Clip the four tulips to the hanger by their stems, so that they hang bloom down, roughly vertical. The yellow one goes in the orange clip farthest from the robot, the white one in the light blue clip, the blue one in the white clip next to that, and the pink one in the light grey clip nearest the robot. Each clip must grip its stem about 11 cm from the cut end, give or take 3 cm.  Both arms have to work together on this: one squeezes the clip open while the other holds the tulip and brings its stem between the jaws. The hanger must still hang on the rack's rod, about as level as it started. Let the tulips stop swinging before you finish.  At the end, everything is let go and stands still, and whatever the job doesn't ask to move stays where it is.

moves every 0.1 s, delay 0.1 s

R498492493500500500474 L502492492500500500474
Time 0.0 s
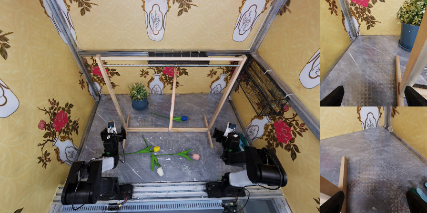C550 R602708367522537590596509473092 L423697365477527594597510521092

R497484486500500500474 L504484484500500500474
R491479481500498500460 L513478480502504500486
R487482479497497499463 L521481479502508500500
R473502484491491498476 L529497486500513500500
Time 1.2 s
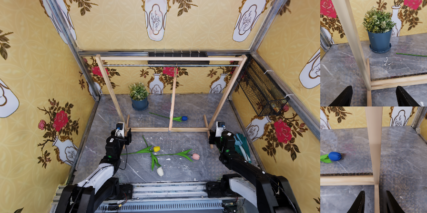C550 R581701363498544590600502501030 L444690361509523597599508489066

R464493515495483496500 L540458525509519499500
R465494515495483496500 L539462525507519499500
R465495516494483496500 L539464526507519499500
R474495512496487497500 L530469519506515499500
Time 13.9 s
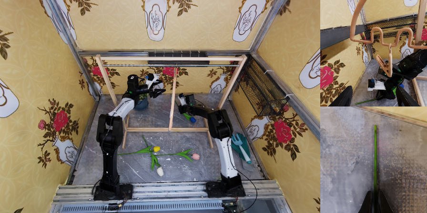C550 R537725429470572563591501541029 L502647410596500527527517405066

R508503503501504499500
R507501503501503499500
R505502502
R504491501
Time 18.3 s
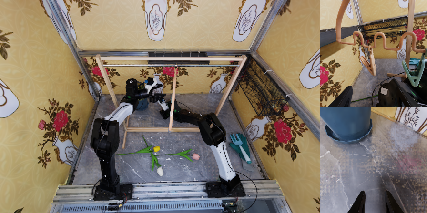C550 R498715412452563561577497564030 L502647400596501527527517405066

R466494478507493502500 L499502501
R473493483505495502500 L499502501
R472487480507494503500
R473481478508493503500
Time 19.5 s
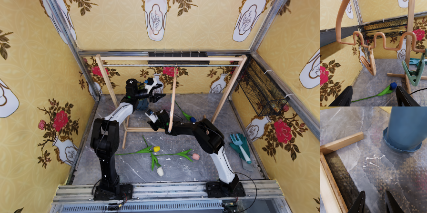C550 R476713388435553555559489580030 L502647400596501527527517405066

R488477461511492502500
R488476471509494502500
R487478471509494501500
R488482470508495499500
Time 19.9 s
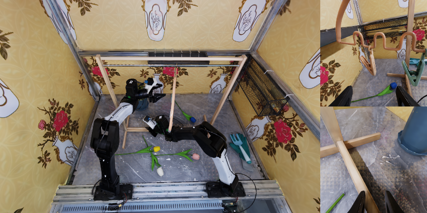C550 R473712376431551551551485585030 L502647400596501527527517405066

R490489463507494496500
R486494459506493493500
R484497459505493490500
R487500464504494488500
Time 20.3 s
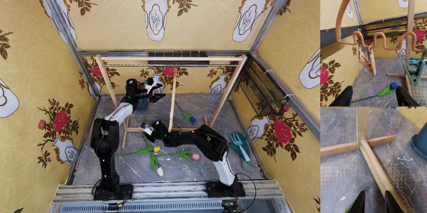C550 R468713363429553546541478588030 L502647400596501527527517405066

R487504465502495484500
R484503467501495482500
R485497476502496486500
R485501476501495483500
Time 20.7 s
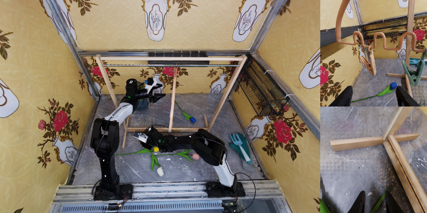C550 R463715353433562542531472591030 L502647400596501527527517405066

R490512474499495478500
R495514481499497480500
R497515476498494478500
R501516476497493476500
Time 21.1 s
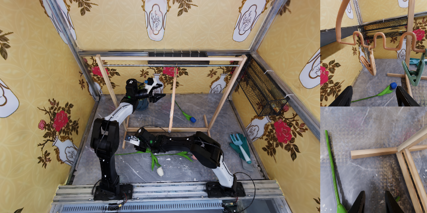C550 R456713346439570538521468593030 L502647400596501527527517405066

R501513482498495480500
R503508481498494480500
R507507482497493480500
R506505484497493481500
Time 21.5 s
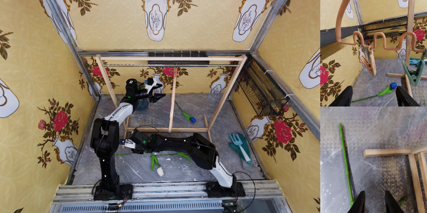C550 R454713341448579532509468594030 L502647400596501527527517405066

R508507487498495485500
R511508487497495486500
R511508487497495487500
R508504488497494488500
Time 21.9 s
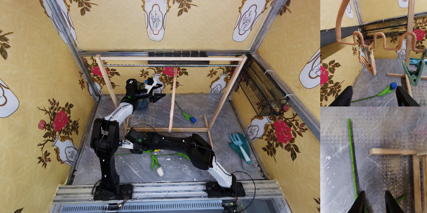C550 R454712339455585528501469595030 L502647400596501527527517405066

R507501487497493488500
R507500486496493489500
R507503486496494490500
R508507487497496492500
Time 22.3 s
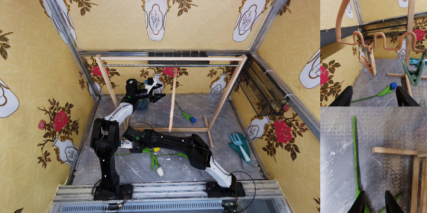C550 R454710338460588525494470595030 L502647400596501527527517405066

R507509489497497493500
R505509490498498494500
R503508492498498495500
R502506492499499496500
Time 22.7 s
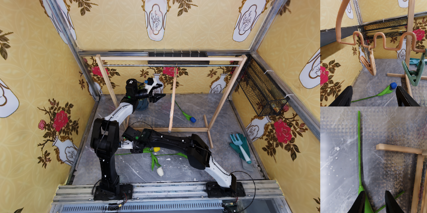C550 R456710337463590523491472596030 L502647400596501527527517405066

R502505494
R501502496
hold
hold
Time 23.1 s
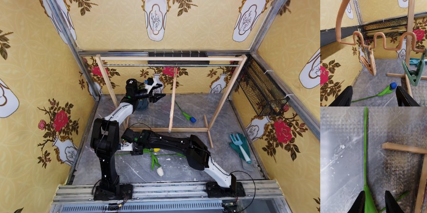C550 R456711335465591521489473596030 L502647400596501527527517405066

R500500502
R500500502
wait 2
R501512500500500501495
R501524498500499501495
R502531497
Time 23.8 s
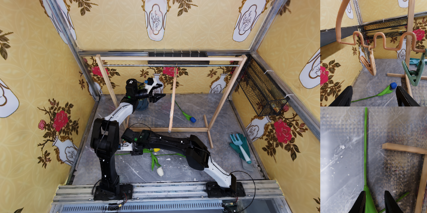C550 R456713335465591521489473596027 L502647400596501527527517405066

R502530497
R497523499
R496521499
R497519499
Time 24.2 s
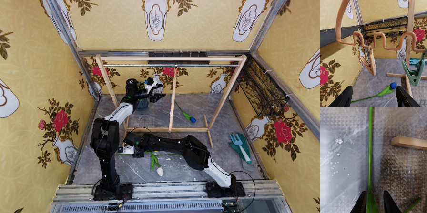C550 R457721335465591521489473596025 L502647400596501527527517405066

R499518498
R500516498
R501515498
R501512497500500500492
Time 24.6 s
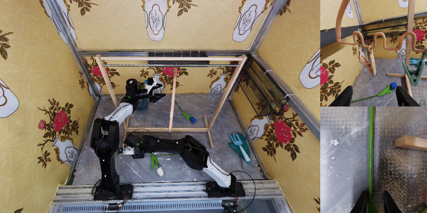C550 R456725335464591522489473596025 L502647400596501527527517405066

R502510497500500500492
R503509497
R503509497
R504508497
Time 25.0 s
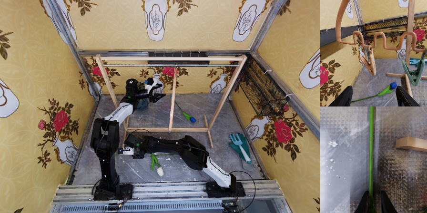C550 R456725335463590522489472595018 L502647400596501527527517405066

R504508496
R505508496499500498494
R506508496499500497494
R506508497498500497500
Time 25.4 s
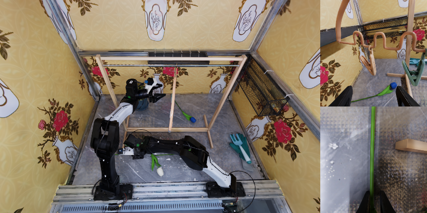C550 R455726335462590523489471595013 L502647400596501527527517405066

R506507499498500497500
R506507499498500497500
R506507499
R506507498498500497488
R506507498498500497488
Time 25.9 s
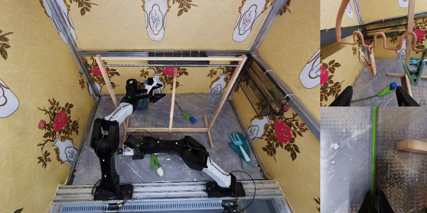C550 R455726334462590522489472595008 L502647400596501527527517405066

R505506500
R505506500
R505506500
R505496500
R505485500
R505464500
R503441501
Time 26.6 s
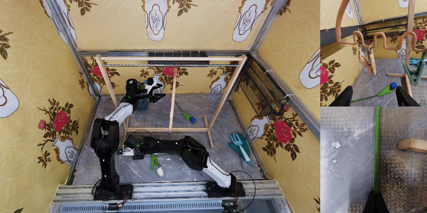C550 R456726334464591521488473596004 L502647400596501527527517405066

R499443503
R495452504502500504497
R499468502502500504497
R498471503502500504497
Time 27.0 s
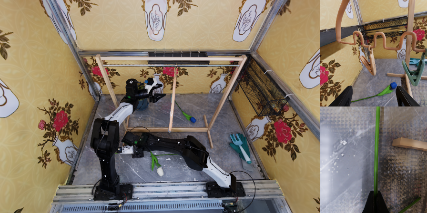C550 R457719333468593520487475596004 L502647400596501527527517405066

R496470504502500505497
R494469504502500506497
R493469505503500507497
R491471504503500507497
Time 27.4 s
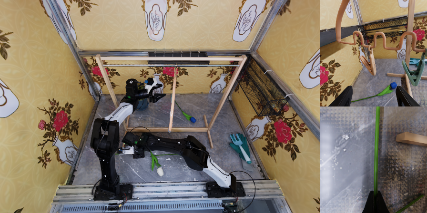C550 R459718333470593519487476596004 L502647400596501527527517405066

R492478504502500506497
R494491503501500503497
R499503501
R500508499
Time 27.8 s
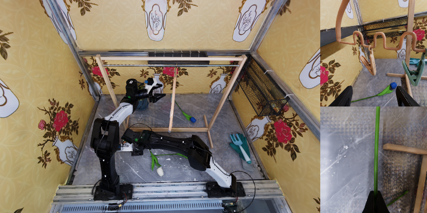C550 R456710334464591521488473596004 L502647400596501527527517405066

R501508499
R501508500
R501508500
R501507500
R501507499
R501507499
R501507499
R501507500
R510507503507500498497 L501498509
R518508506514500498497 L501496518501499500500
R526503511521500499497 L501493526
R522480518527499504497 L501489527502498500500
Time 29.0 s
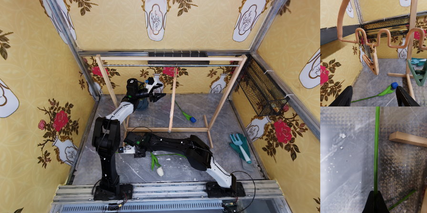C550 R462719334470592525486470595004 L503648403596501527527517405066

R512460526532498509497 L499489518
R507453533534499511497 L497491509
R508456540534500510497 L496493504
R511462544534501507497 L496493504
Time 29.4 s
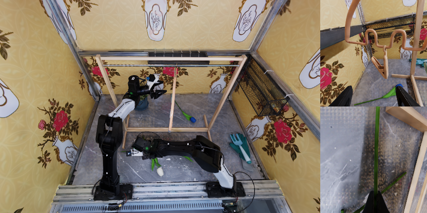C550 R471718339469583546484448584004 L504647408596501527527518405066

R512463549532502506497 L496493504
R512460554531503506497 L496492504
R509458550527504507497 L497493503
R508456550524504508497 L498496502
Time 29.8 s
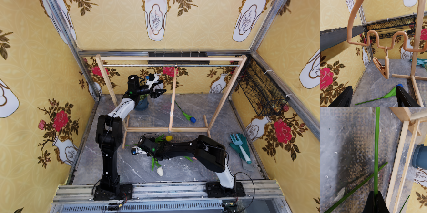C550 R477716352469568567482427566004 L503645408596500528528518406066

R507457548523504508497
R509458550522504508497
R507462540518503507497
R507466539516503507497
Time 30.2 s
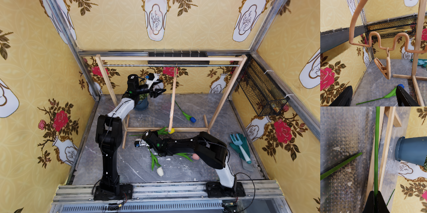C550 R481711365468554578486416553004 L503645409596501529528518406066

R507470540514502507497
R510474546514502507497
R509481538511502505497
R508487537510501505497
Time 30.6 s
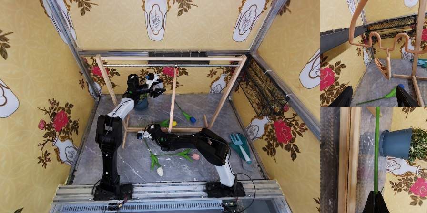C550 R483705376468545584491411544004 L503645409596501529528518406066

R506490536509499506497
R506488541509498508497
R504486535508498508497
R505482537508497510497
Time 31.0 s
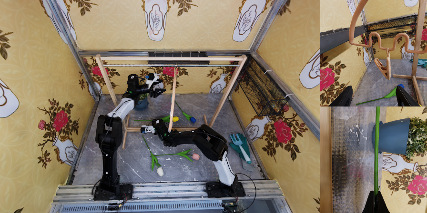C550 R488706387468539586494408540004 L503645409596501529528518406066

R502478539509495512497
R502476544509494513497
R502477537508496512497
R504477536508494513497
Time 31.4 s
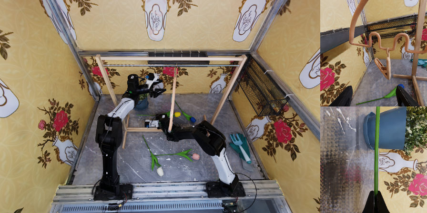C550 R492706398464534587499407536004 L503645409596501529528518406066

R504477535507492514497
R506477540508491516497
R505478533507493514497
R509476532506492515497
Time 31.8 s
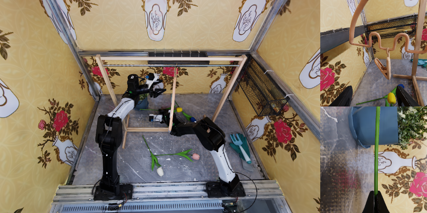C550 R497705409457528586507406534004 L503645409596501529528518406066

R509474530505489518497
R511472533504488520497
R518472534503488522497
R523471532501487523497
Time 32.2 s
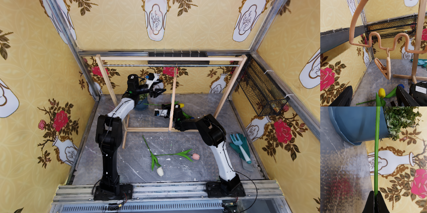C550 R502703420448521583516407533004 L503645409596501529528518406066

R516473522500488521497
R515469517498487522497
R516466514497487524497
R511469510498489520497
